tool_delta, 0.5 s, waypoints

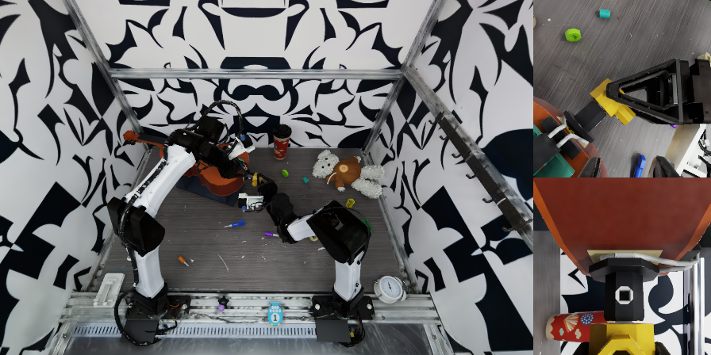R -17 723 550, -41 0 91, -1 -100 -1, 36. L -77 636 522, 61 77 19, 42 -10 -90, 33. Camera 897, 1 79 61, 100 -1 0

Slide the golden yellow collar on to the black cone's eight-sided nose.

R502500501500500500464 L500500500500500500501
